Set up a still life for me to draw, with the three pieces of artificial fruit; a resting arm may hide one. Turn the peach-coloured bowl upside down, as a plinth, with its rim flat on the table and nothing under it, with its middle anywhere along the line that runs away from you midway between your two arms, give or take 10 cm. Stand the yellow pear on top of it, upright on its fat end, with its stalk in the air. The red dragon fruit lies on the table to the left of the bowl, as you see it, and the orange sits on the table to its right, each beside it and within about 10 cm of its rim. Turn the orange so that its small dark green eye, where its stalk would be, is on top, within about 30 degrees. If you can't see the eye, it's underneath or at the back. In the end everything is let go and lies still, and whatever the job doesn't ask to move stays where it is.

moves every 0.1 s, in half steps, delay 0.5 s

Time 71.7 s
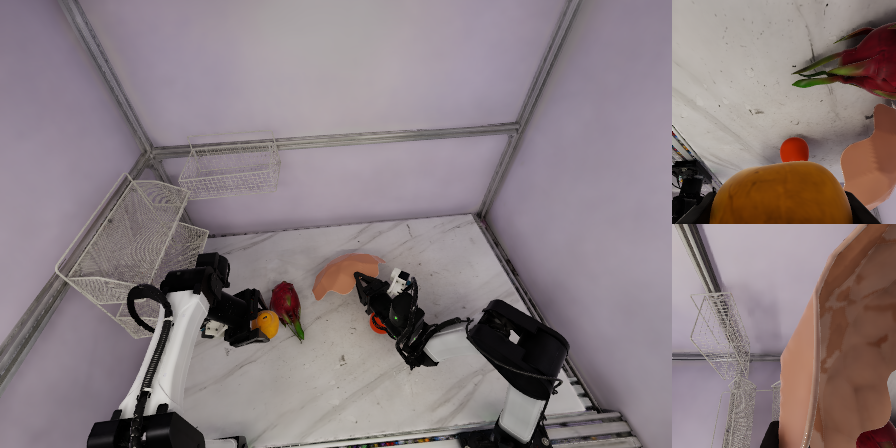C545 R509671372446501584501600499011 L452667334547587514484493598066

R510456467505498512500
R510460471505498514500
R510466473503498514500
R510472475501498514500
R508480476501498514500
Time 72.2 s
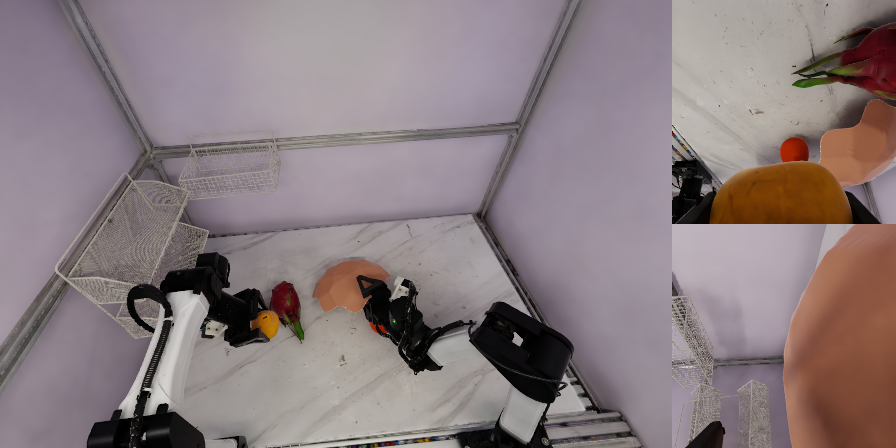C545 R512681369448517584512599488069 L452667334547587514484493598066

R503486478501498516500
R501492480501498516500
R499502484499500514500
R501518484495500510500
R503536484492500505500
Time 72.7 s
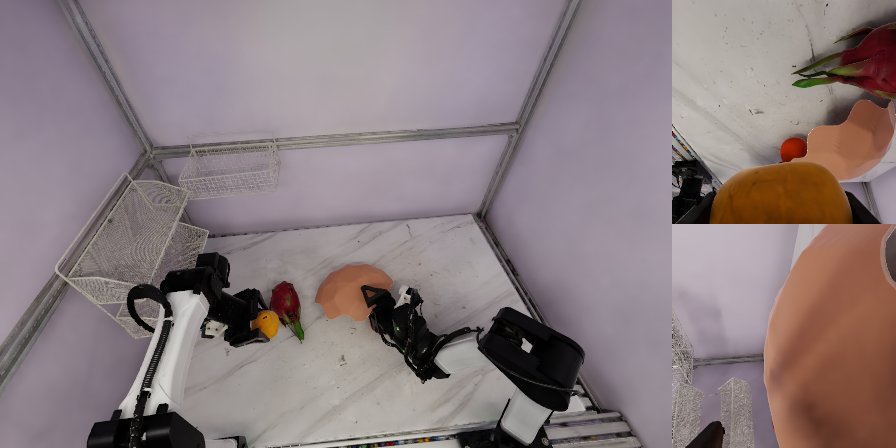C545 R515687364449525582518597482069 L452667334547587514484493598066

R507550482488498503500
R509566481484498499500
R512576477480498495500
R514590473475498490500
R516602471471498484500
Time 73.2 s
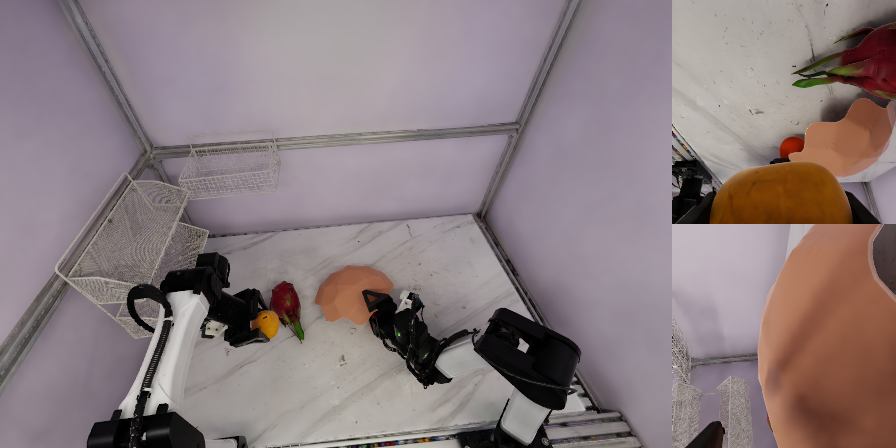C545 R516689363449524582516597481069 L452667334547587514484493598066

R520614469467498482500
R524620470465498478500
R526626470464500475500
R526628468462498473500
R526632468460498473500
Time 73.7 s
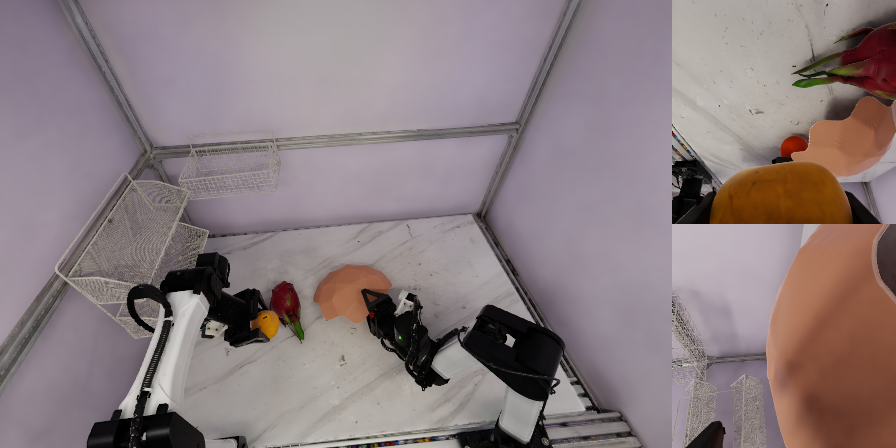C545 R514688363447517583509599486069 L452667334547587514484493598066

R526632466460498473500
R526632466458496471500
R531634460458496471500
R533634456458496471500
R540634445456496469500
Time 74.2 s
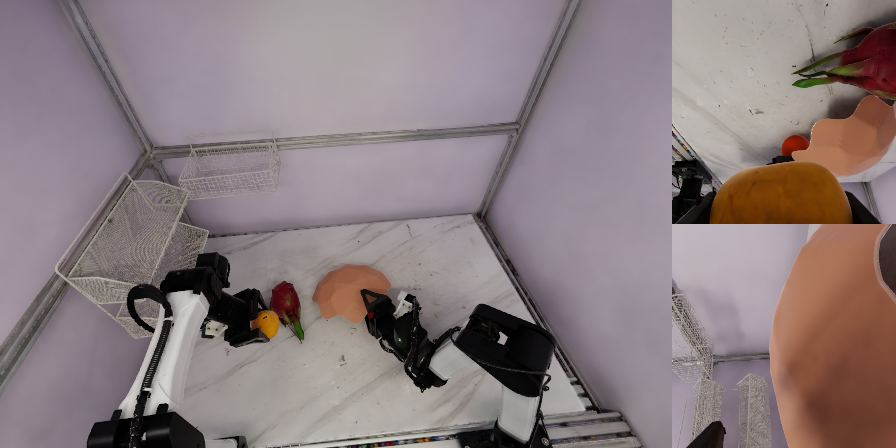C545 R514688363447514584507599487068 L452667334547587514484493598066

R538634446456496469500
R537632452456498469500
R542630445456498467500
R542630447456498467500
R542630449458498467500
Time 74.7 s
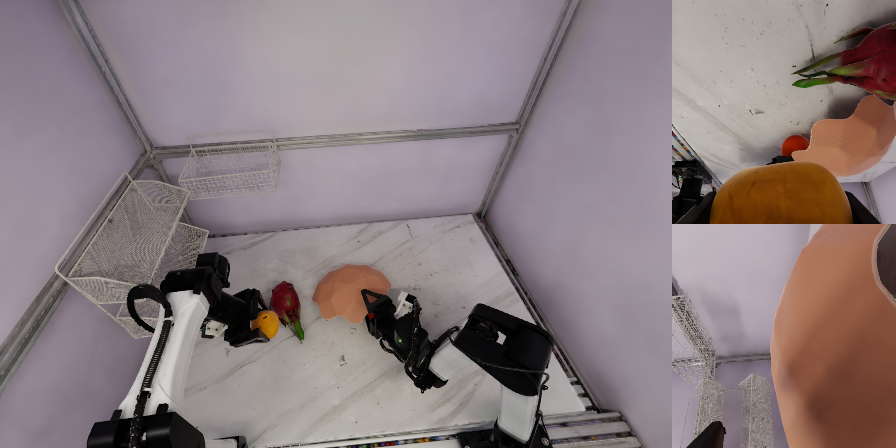C545 R514688363447513584505599488068 L452667334547587514484493598066

R546628443452498465500
R546630445452498465500
R553626433449498460500
R548626441452500463500
R557616432447500458500
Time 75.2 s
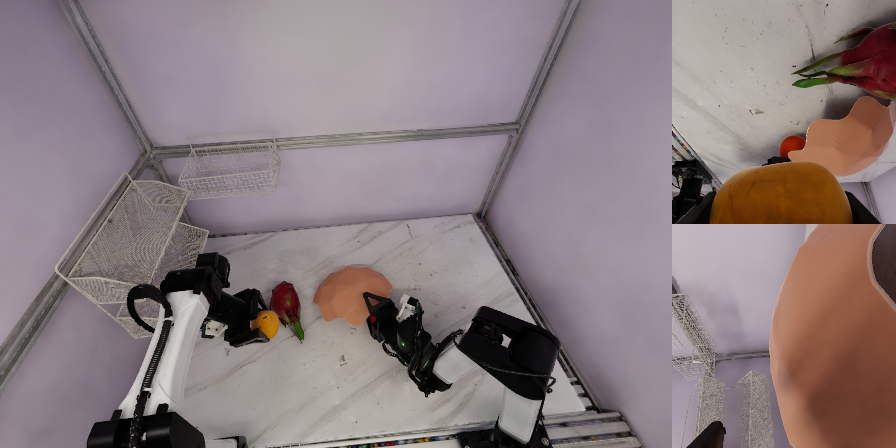C545 R515688360447514583506599487068 L452667334547587514484493598066

R563602426443500456500
R569584420437500450500
R569564420435500450500
R561536430437500452500
R548504439441500456500
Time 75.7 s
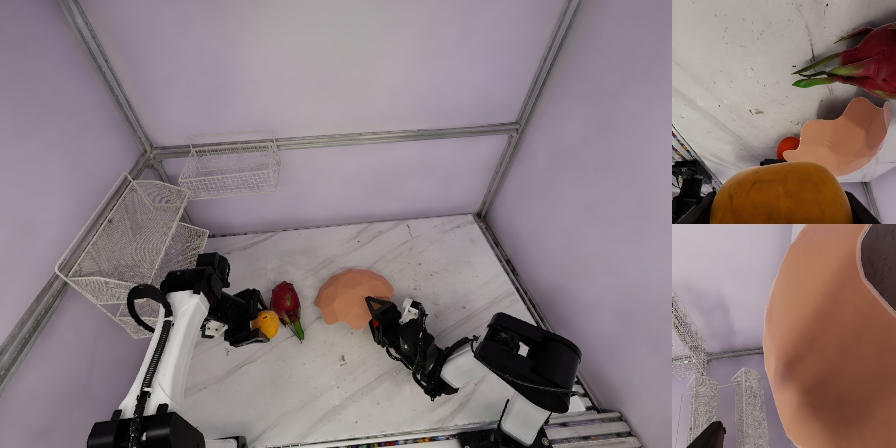C545 R517689357446521582509598480068 L452667334547587514484493598066

R525480460459500477500
R510476475476500494500
R507496478486500501500
R501496486494500506500
R490478497501500514500
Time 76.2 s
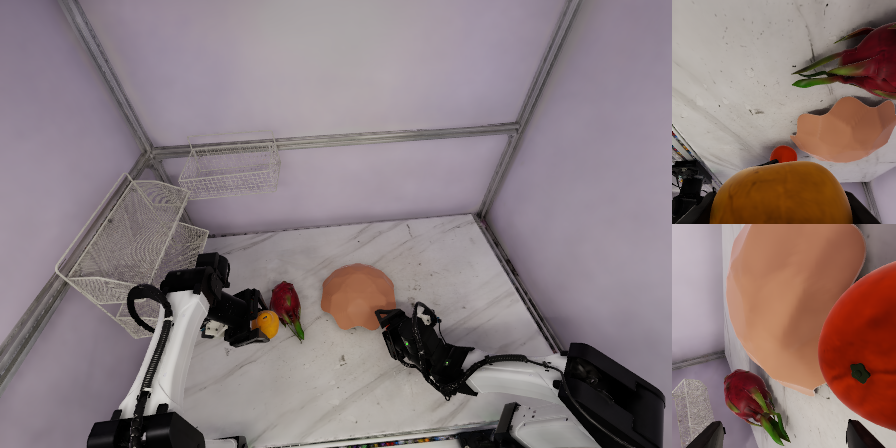C545 R526693347457556571531583454069 L452667334547587514484493598066

R484470503503500516500
R484470503505500516500
R486474505505500514500
R488480505505500510500
R492488505504500506500
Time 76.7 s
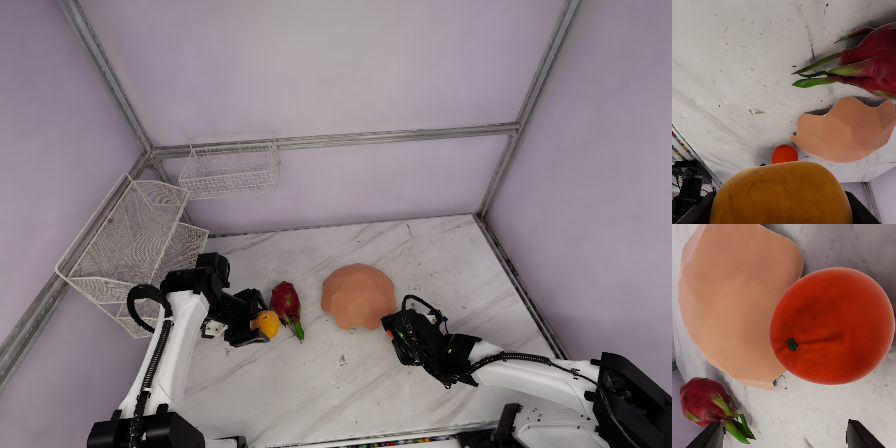C545 R530694342465571561541570442069 L452667334547587514484493598066

R496496504
hold
hold
hold
hold
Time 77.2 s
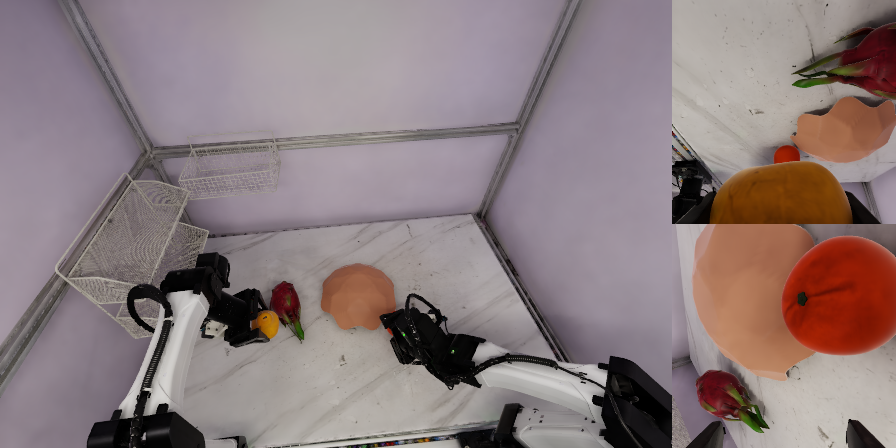C545 R528691342461568562537573442069 L452667334547587514484493598066

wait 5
R512500503499494492521
R522498505499488484521
R526496506498478476511
R525490510498470470500
R519484509498464466500
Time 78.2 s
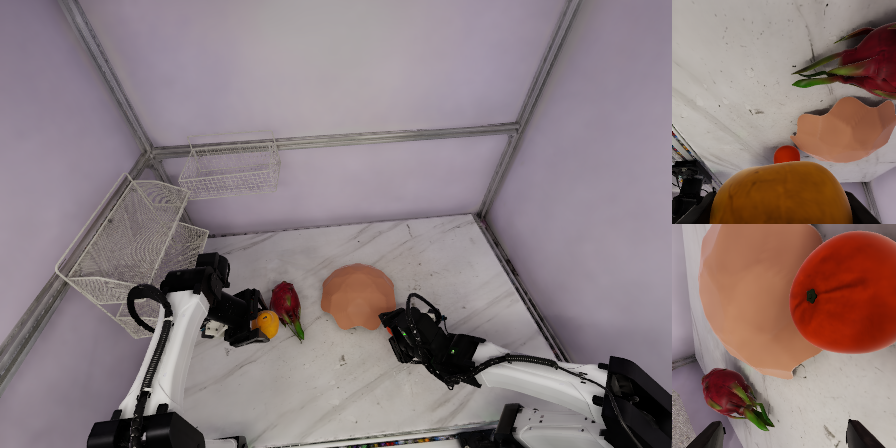C545 R527690343460567562536574443069 L452667334547587514484493598066

R520486507496458464500
R522498501495456460500
R524510500493456457500
R524518498491456455500
R524518500491456455500
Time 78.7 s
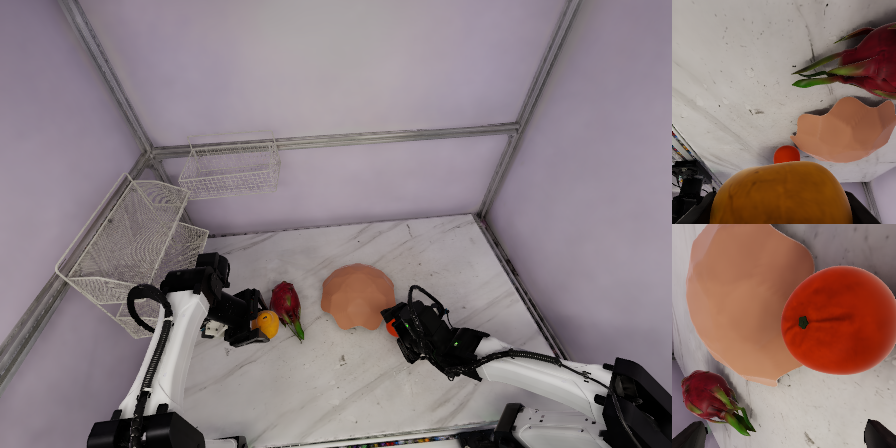C545 R531691344462572558548569445089 L452667334547587514484493598066

R522518503493456455500
R520520505493456457500
R520526505493458457500
R520530507493458457500
R515534509495462462500
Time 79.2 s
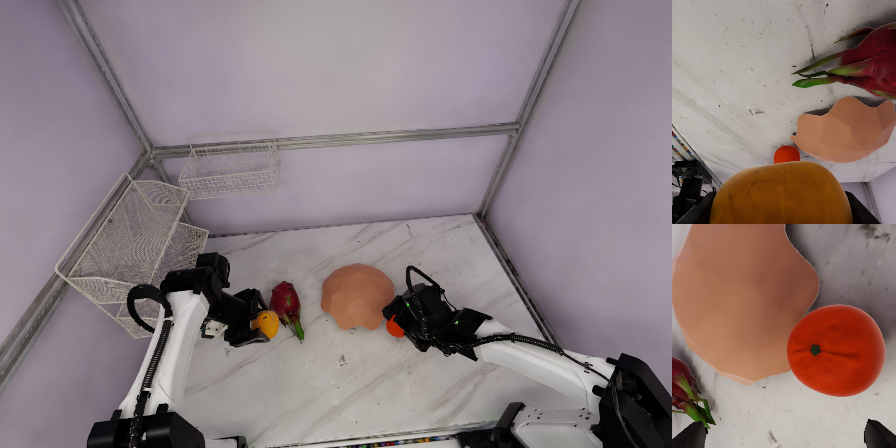C545 R535690347467581548572555458089 L452667334547587514484493598066

R515536513496466464500
R513542517498474474500
R511542519499484482500
R509538521501490488500
R505534520503494492500
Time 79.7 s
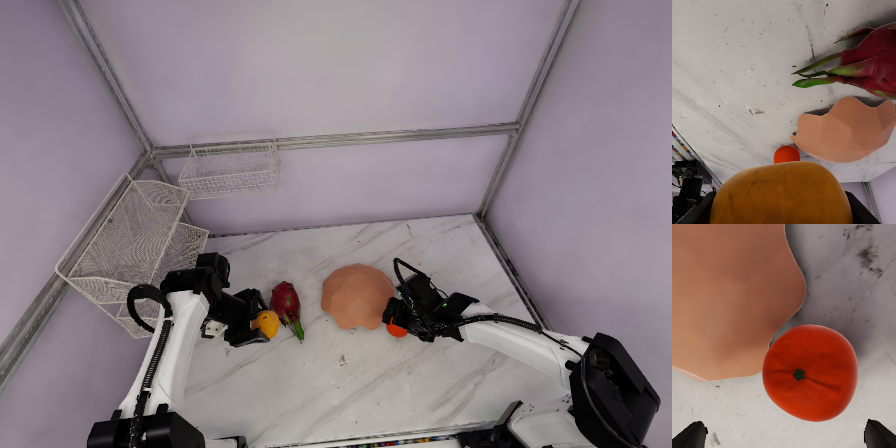C545 R537694348477590538591533476089 L452667334547587514484493598066

R505530516502496494500
R507530513500498494500
R509528509500500494500
R510528507498500494500
R510530505498500494500
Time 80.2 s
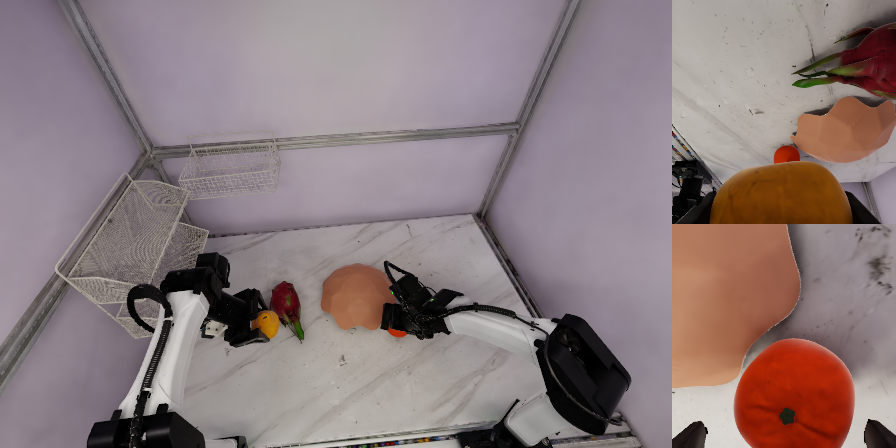C545 R538702350483593533597522489089 L452667334547587514484493598066

R510530505498502494500
R512528505498502494500
R512522503
R512518501
R514514499
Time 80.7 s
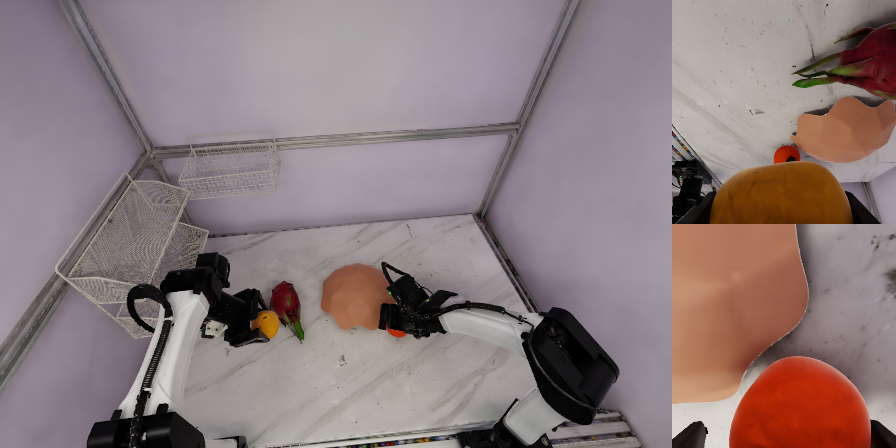C545 R537706352483592534597522491089 L452667334547587514484493598066

R514516499498502494500
R514516497496502494500
R514514497496502494500
R512512499
R510508497
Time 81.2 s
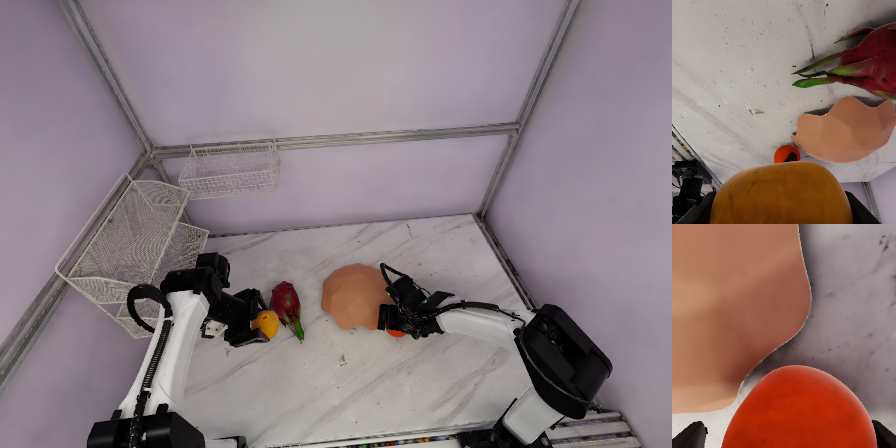C545 R536708353483592535597522491089 L452667334547587514484493598066

R508506497
R504504496
R502502496
hold
hold
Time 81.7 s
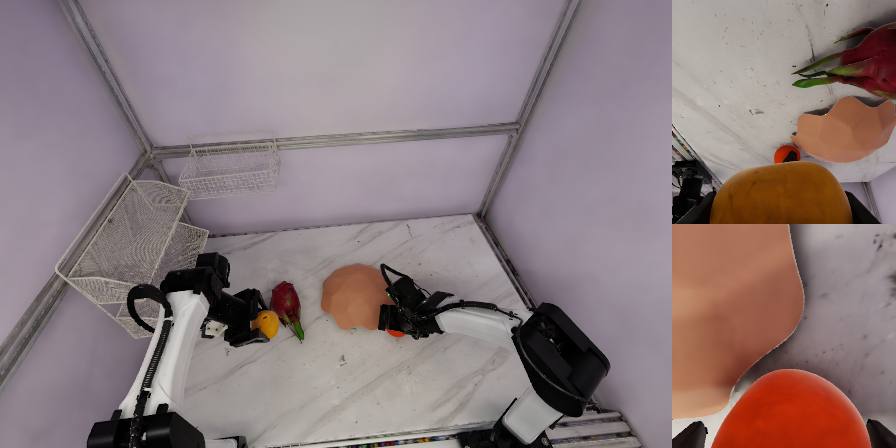C545 R537709353484593534597520490089 L452667334547587514484493598066

hold
hold
hold
R498498502502500500462
R498498502502500500461
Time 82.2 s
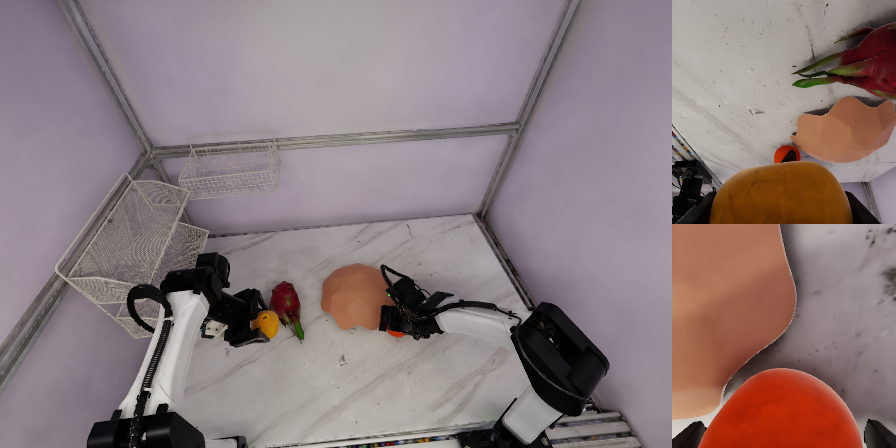C545 R538709353486593534598519490089 L452667334547587514484493598066

R498498502502500500479
R498500500500498502483
R498500500500498502483
R498500500500500502483
hold
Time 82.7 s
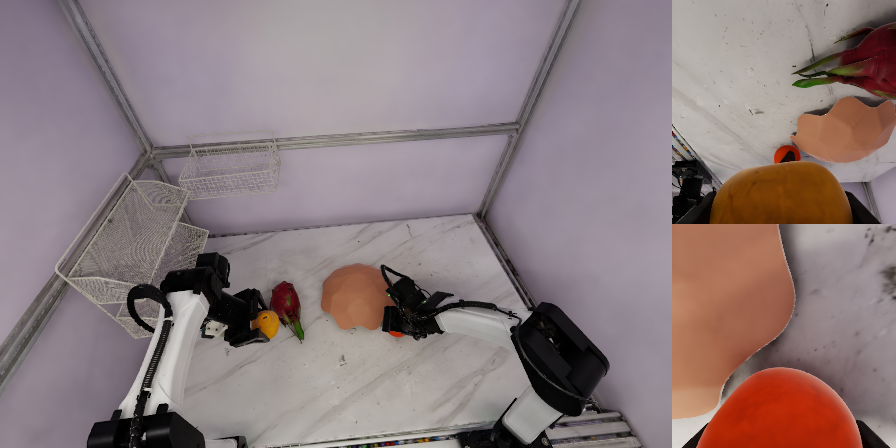C545 R538710353486593534598519489070 L452667334547587514484493598066

hold
hold
hold
R502478506
R505458510
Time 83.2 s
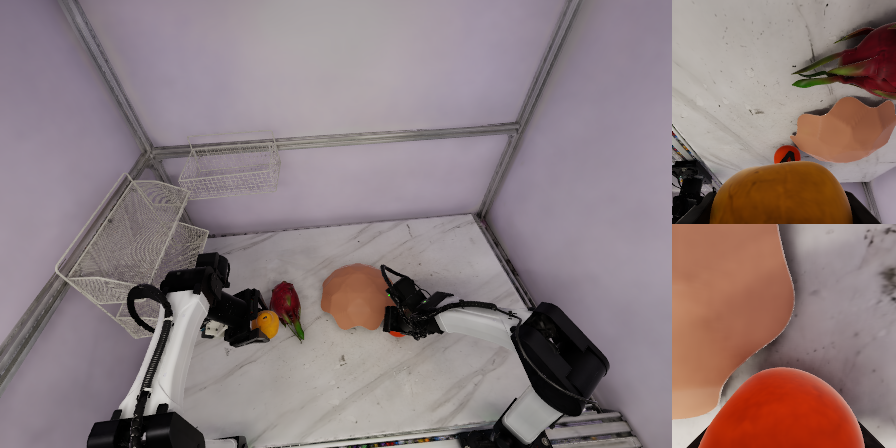C545 R538710353486593534598518490068 L452667334547587514484493598066

R526436538
R542414565
R553420580
R553440574504494500490
R548462561500490498490
R529478540496490498490
R529496544496490500490
R535506548496490500490
R542510561498492500490
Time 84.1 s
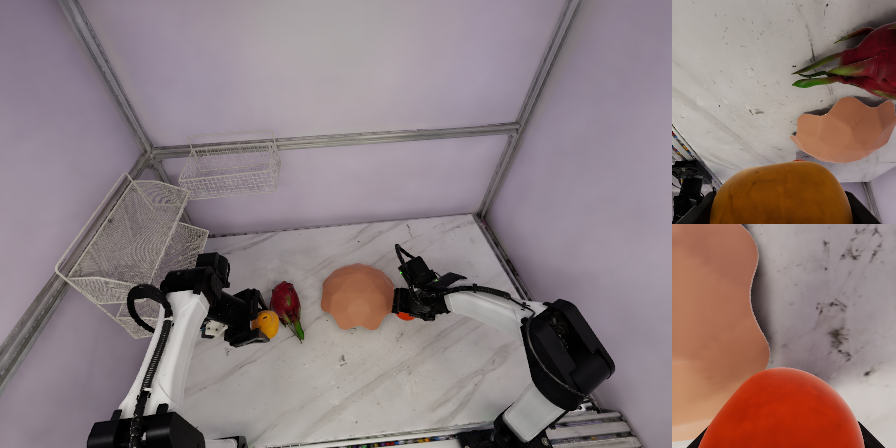C545 R546701363487593535597519485068 L452667334547587514484493598066

R532502554500494500490
R519506545502492502490
R508510537502492502490
R508514535504494502490
R508512535504496502490
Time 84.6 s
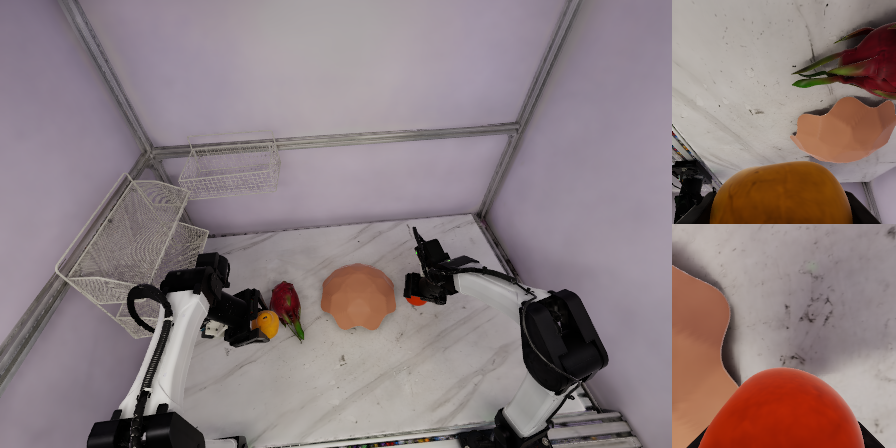C545 R556700373487594533597518486068 L452667334547587514484493598066

R506504534506496502490
R500498530506496502490
R496496528506496504490
R494498524506496504490
R494502524506498504490
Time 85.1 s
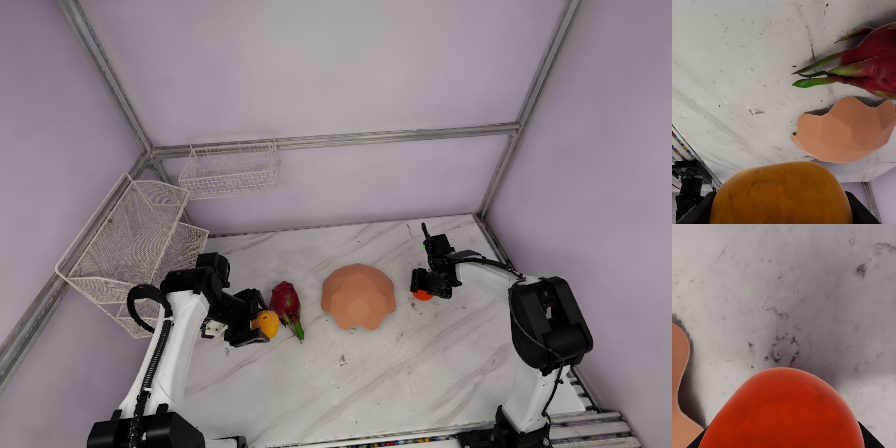C545 R562705379488595530598517487068 L452667334547587514484493598066

R497504522506498502490
R497508520506498502490
R497506516
R497502512
R498502506
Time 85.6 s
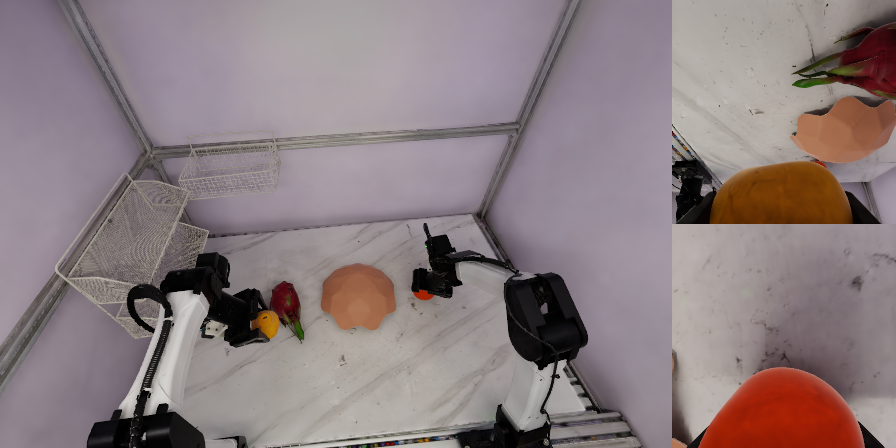C545 R563708381488594530598517488068 L452667334547587514484493598066

R498502504
R498504504
R500504502
hold
hold
